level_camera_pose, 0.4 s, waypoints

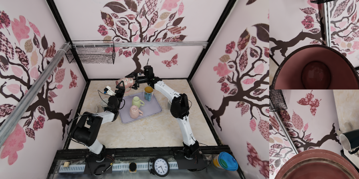R -54 620 606, -98 20 1, 19 95 -27, 86. L -99 621 567, 18 -18 97, 19 -96 -22, 88. Camera 877, 0 76 64, 100 0 0
R487655401402520501519595473086 L475655392518482597519404478088

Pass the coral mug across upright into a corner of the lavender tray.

R487655401402520501519595474094 L475654392518480596518405477068
